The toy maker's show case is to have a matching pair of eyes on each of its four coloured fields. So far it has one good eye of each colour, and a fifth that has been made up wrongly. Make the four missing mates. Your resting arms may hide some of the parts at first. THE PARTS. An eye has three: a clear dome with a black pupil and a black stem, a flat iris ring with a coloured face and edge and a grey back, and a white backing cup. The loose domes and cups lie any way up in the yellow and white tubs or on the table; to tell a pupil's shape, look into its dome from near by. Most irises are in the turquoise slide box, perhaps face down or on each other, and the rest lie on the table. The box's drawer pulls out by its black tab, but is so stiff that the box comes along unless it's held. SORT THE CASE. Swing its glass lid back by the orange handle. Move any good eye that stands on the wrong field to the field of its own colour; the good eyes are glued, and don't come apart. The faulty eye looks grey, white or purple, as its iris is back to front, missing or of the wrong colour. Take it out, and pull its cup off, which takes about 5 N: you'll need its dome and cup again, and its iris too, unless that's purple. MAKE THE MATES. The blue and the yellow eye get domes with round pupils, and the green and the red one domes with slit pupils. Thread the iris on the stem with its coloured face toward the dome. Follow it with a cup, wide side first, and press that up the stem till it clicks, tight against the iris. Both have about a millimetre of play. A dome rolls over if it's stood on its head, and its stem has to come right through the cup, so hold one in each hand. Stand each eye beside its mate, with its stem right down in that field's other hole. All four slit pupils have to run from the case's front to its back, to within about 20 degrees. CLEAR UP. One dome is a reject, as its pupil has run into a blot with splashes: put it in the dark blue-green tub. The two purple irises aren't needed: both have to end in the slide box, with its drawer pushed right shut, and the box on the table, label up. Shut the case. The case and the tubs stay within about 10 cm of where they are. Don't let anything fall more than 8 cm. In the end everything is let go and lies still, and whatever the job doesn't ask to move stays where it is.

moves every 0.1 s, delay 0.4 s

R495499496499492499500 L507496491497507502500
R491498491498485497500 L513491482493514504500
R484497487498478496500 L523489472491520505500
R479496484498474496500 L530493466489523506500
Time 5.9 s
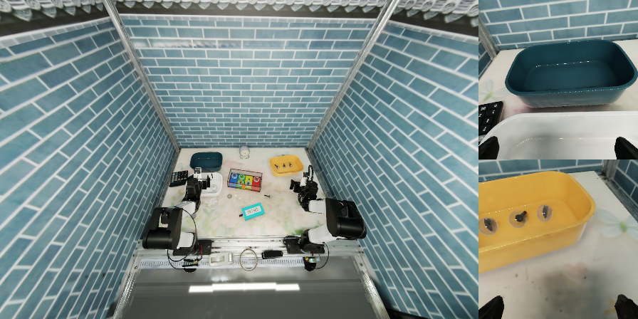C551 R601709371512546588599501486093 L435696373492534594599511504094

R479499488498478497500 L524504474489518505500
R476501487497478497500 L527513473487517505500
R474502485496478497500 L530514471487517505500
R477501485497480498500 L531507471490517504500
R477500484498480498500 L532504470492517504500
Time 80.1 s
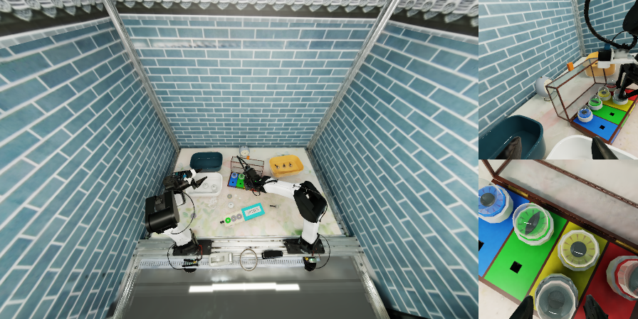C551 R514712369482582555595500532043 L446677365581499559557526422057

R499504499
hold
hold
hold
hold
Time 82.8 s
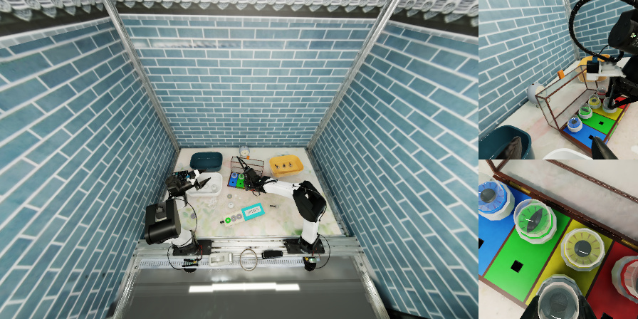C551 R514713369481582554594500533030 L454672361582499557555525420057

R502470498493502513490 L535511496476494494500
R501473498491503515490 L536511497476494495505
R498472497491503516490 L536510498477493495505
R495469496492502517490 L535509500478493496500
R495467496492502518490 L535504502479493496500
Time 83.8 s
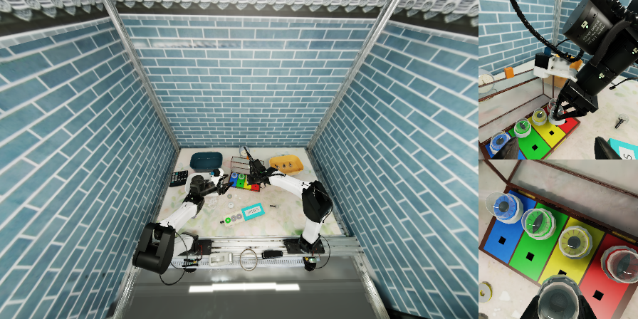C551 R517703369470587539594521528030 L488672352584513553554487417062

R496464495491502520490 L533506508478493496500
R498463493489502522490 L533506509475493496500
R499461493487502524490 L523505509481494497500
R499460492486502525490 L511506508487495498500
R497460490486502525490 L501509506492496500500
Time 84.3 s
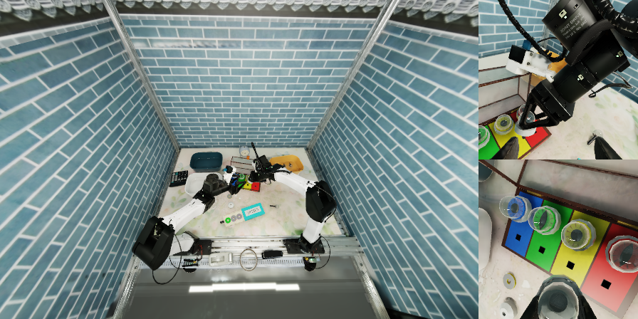C551 R518700368457586528590539519030 L505670350584519550554467422062

R496459488486502526490 L500508505495497500500
R496459487486501526490 L501506505496498501500
R498460487486501526490 L501506505497498501500
R499464485485501525490 L501504504
R499467483484501525490 L500500503
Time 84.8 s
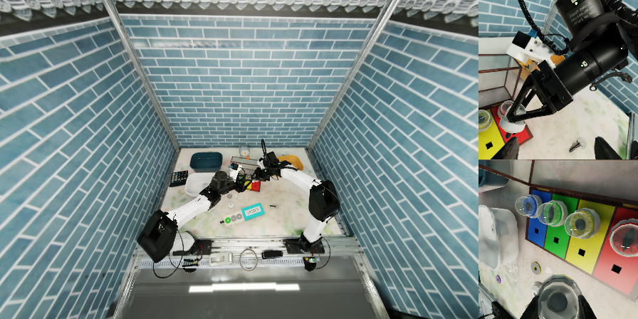C551 R521695368439578516579561504030 L512670351584524549555453431062

R498468483484501525490 L501498501
R497466485485500526490 L501498501
R496465487486500526490
R496464488486500527490
R496464487486501527490
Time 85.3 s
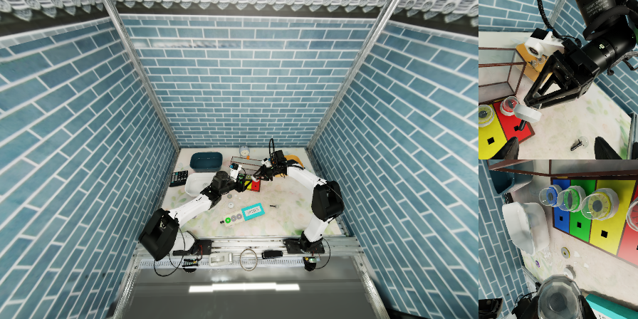C551 R523689366423564508563577488030 L512672352582527550556451433062

R496464488487501526490
R495466491492499521490
R494465493493499521490
R495466493492499522490
R495469490489500524490
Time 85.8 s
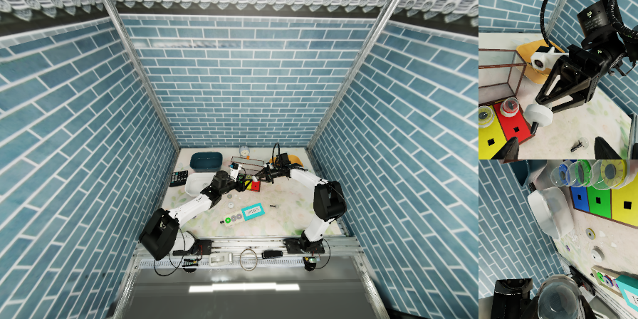C551 R525686362409541500539585464030 L512672353582526550557451433062

R495467492489500524490
R495465495495499519490
R496462498502498514490
R497468499505497509490
R498478497505497505490
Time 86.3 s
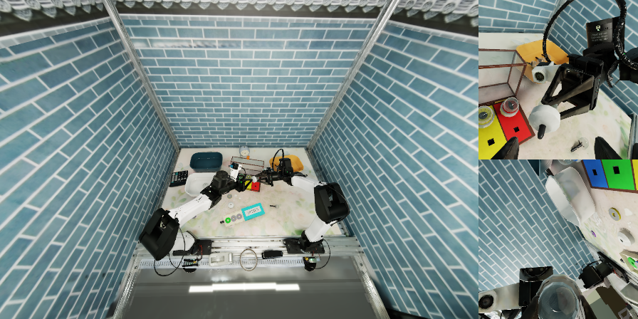C551 R524684360402521500518582446030 L512672353582526550557451433062

R498485495503497503490
R499489495503497503490
R499490496503497502490
R500493497503498501490
R500496498
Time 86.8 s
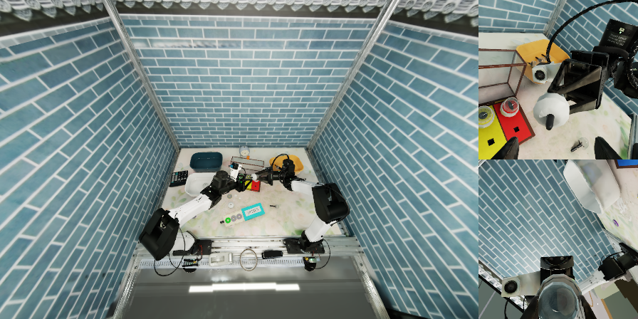C551 R523678360400509501507582443030 L512672353582527550557451433062

R500496499
R500497500
R500498500
hold
hold
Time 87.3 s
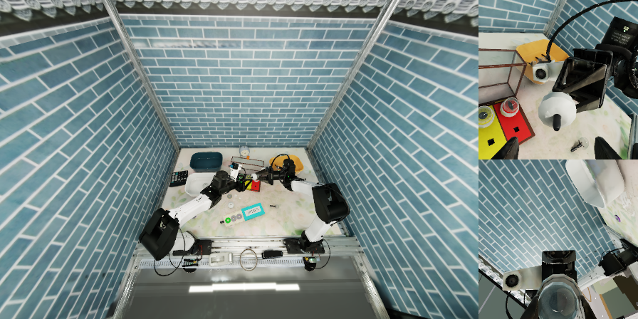C551 R523676359400506498506583444030 L512672353582527550557451433062

hold
hold
hold
R500498501
R500498501
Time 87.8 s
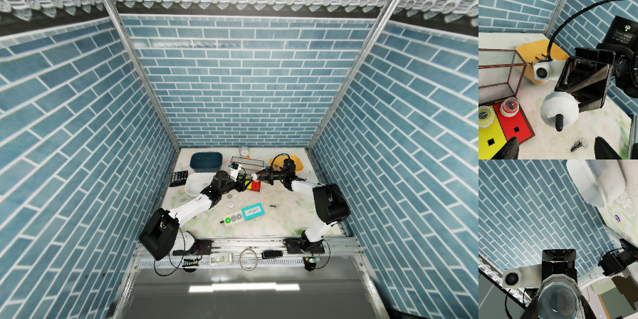C551 R523675359400506498506583445030 L512672353582527550557451433062

R499498501 L506502502
R499498502 L512504505501500500500
R500499502 L511504504
L511502506
L509499507
L511499508
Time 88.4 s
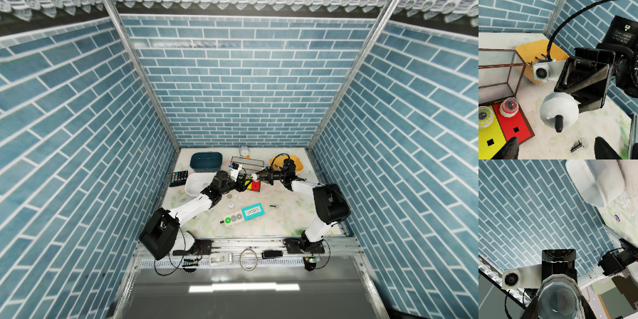C551 R523675359400507498507583445030 L513672353582527550556451433062

L507499505
L506499504
L505499504
L507499506
L507501506
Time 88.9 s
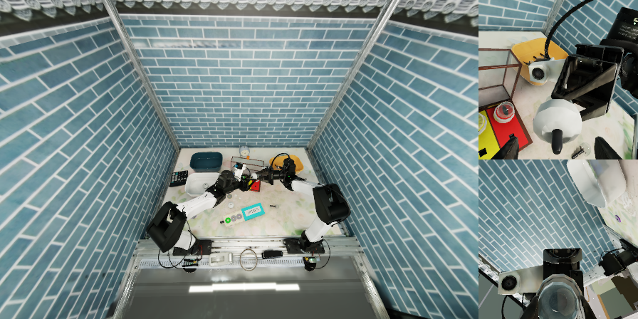C551 R523675359400506498506583445030 L518675355582527550556452433062

L507501506
L504500503
L502498502
L500498501
L500498501
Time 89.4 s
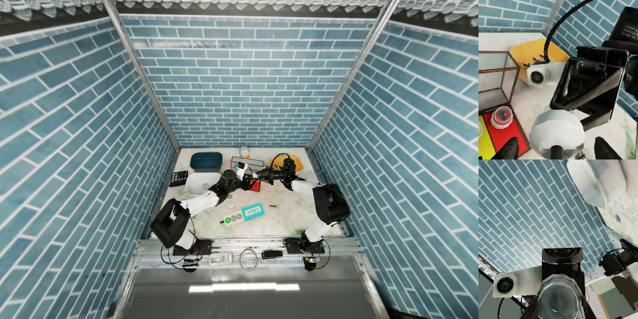C551 R523675359400506498506583445030 L520675356582527550556453432062

L500498501
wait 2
L500499500500500500492
L500499500500500500492
L500500500500500500484
L500500500500500500484
L500500500500500500484
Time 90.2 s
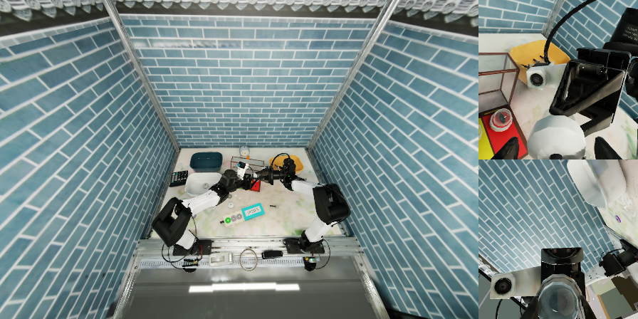C551 R523675359400507498506583445030 L521675357582526550557453433060

L500500500500500500484
L500500499500500500484
L500500499500500500492
L500500499500500500492
L500500499500501500492
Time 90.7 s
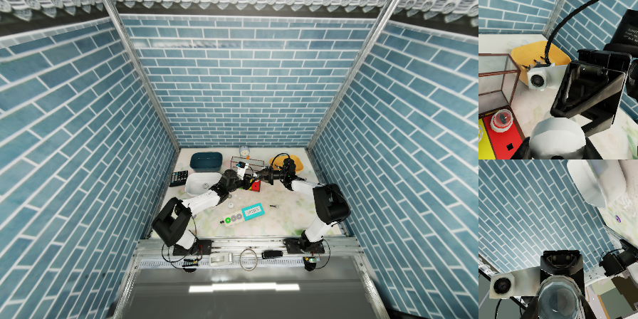C551 R523675359400507498506583445030 L521675357582526551557453433040

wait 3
L499500499
L497499498500500500490
L496499497
L495499496500499500490
L493498495
L492498495
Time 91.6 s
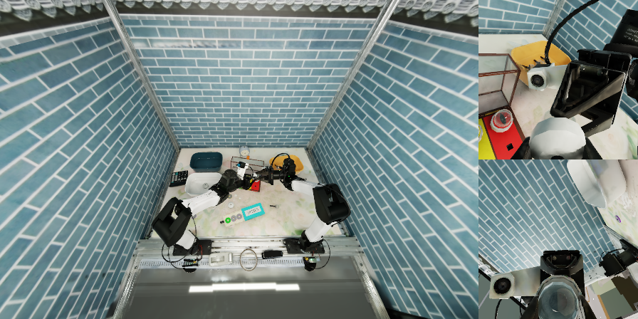C551 R523675359400507498506583445030 L521675357582526551557453433040

L491498494500498501490
L490498494
L488498494
R502502502 L487497493
R502502502 L487497493
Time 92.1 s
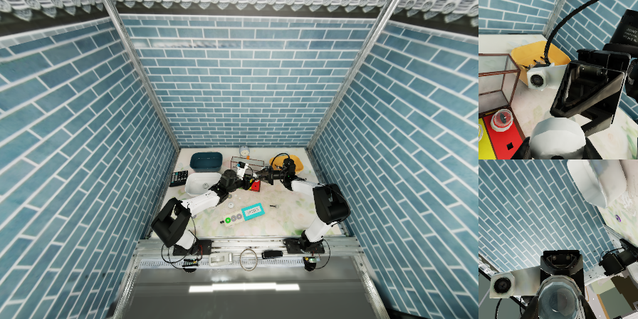C551 R523675359400506498506584446030 L521675357582526551557453433040

R502502503 L487497493
R502502503 L487498493
R501502503 L488498493
R501502502 L488497492
L488498492
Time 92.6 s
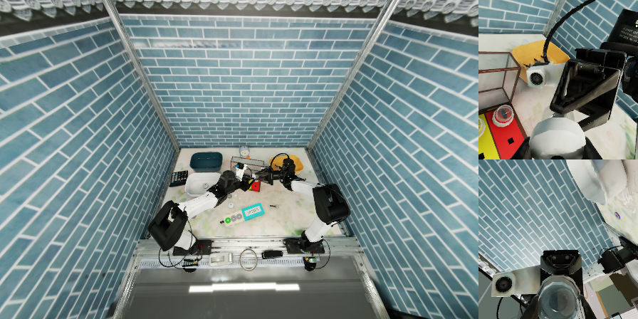C551 R522674358400506496507584446030 L519674355581526552558453433040

R498501498 L489499491
R497501496 L491502493
R497500495 L492506496
R498500495 L493509497498500503490
R499500496 L493509497498500503490
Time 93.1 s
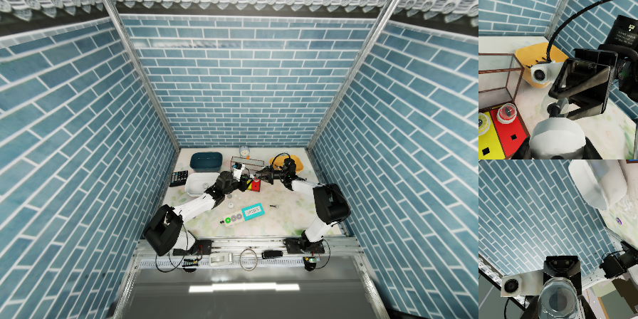C551 R523675360400507500506584446030 L516672354581526553558453434040

R499500496 L493509498
R499500496 L493508498
R499500496 L494506498
R499500497 L497504498
R499500498 L499501499
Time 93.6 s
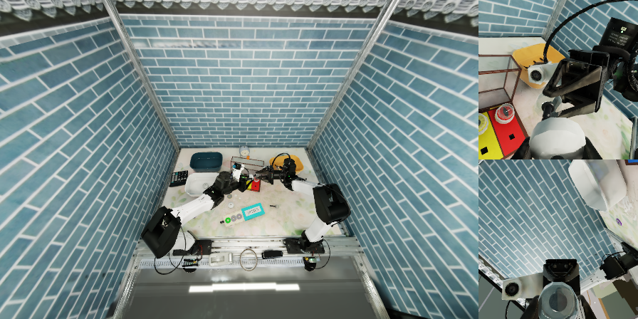C551 R523675360400507501505584445030 L515671353582525552557453433040

hold
hold
hold
hold
L494498497
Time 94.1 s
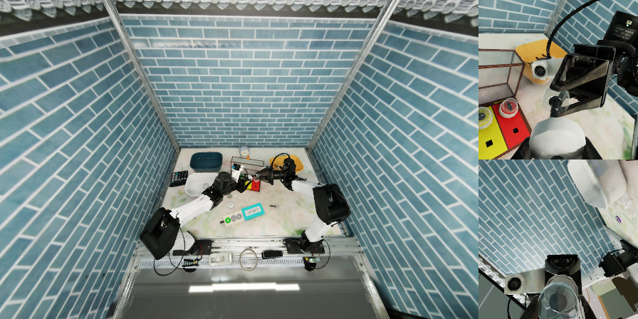C551 R523675359400506499506583445030 L514672352581527552558453433040

L488496493
L483500490496500506490
L481505489492500512490
L480514488488500518490
L478519488486500521490
L474525486485500522490
L469531484485499523490
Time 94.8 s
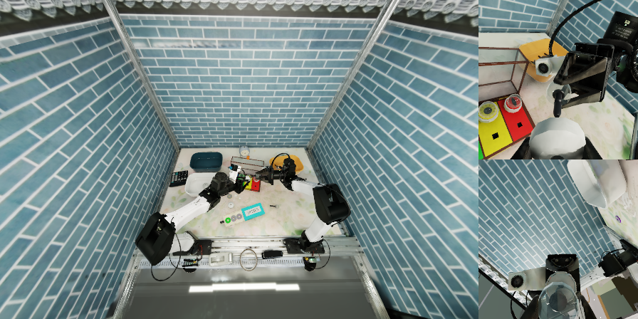C551 R523675359400506499506583445030 L510672350580529552559454434039

L466535483484499524490
L465535483485499524490
L464534484486499524490
L464535484486499523490
L473526488489500518490
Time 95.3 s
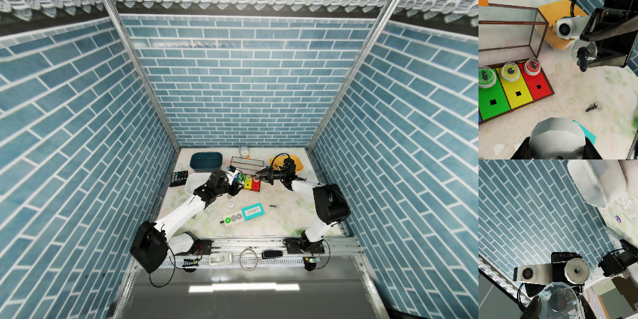C551 R523675359400506499506583445030 L501679345570555545570459441039

L474526489489500518490
L473529489489500519490
L478524492491499516490
L475528490490499517490
L472530489488499519490
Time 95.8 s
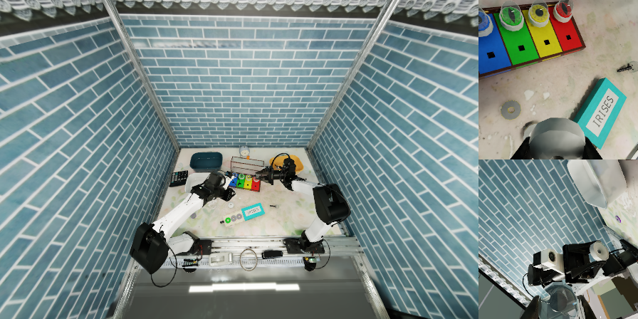C551 R523675359400506499506583445030 L488690339554577534579468447039

L477525492490499516490
L476528491489499518490
L475528490488499519490
L473532489486499522490
L472532489485499524490
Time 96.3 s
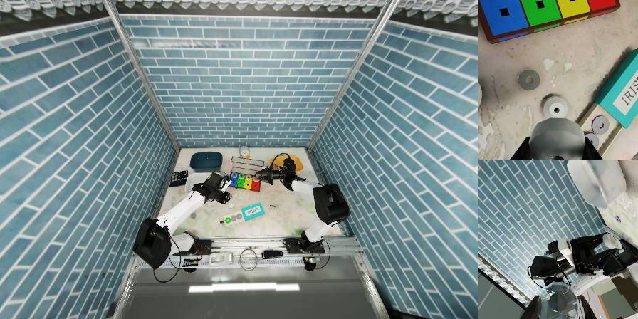C551 R523675359400506499506583445030 L480700335539589525584477450039

L479520492490499518490
L482517493490499519490
L483516493489499519490
L486515494490499517490
L489515493493499513490
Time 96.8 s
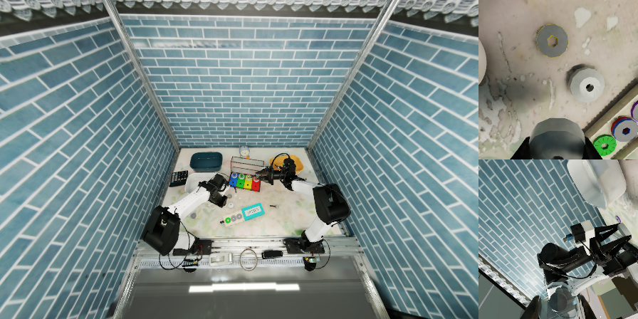C551 R523675359400506499506583445030 L472711331519598510588488453039

L492513494496499508490
L494513495496498506490
L494516494496498506490
L495517494496498506490
L495513494497498505490
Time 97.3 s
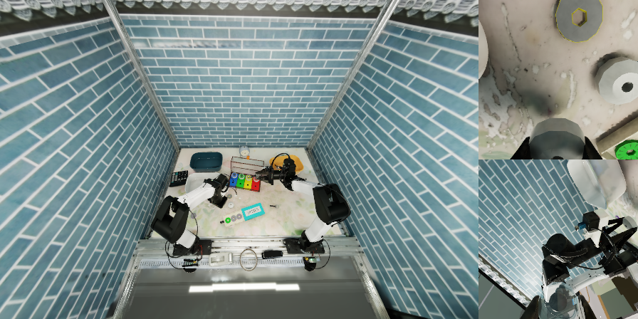C551 R523675359400506499506583445030 L469716331505600503589497454039

L496513495497498505490
L496513495497498504490
L496514494497499505490
L496512493496499505490
L496509494497499505490
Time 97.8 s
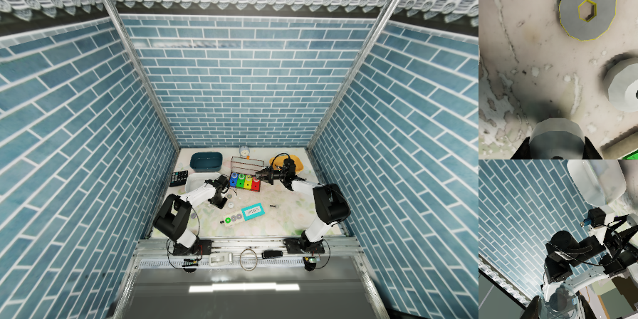C551 R523675359400506499506583445030 L468720331503600502589498454039

L496508494497498504490
L496507494497498504490
L495507493496498505490
L495506493496498505490
L496505494497499504490
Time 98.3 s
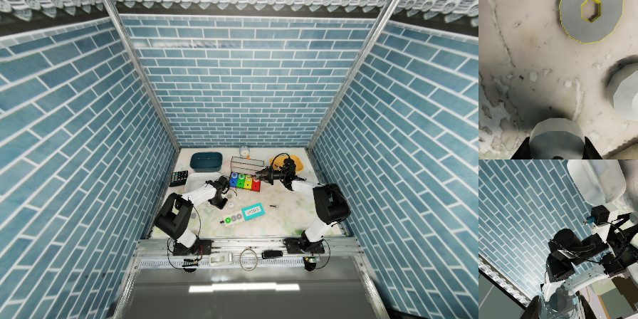C551 R523675359400506499506583445030 L468722331503600503589498454039

L497502496498499503490
L497501497
L498501497
L499500498
hold
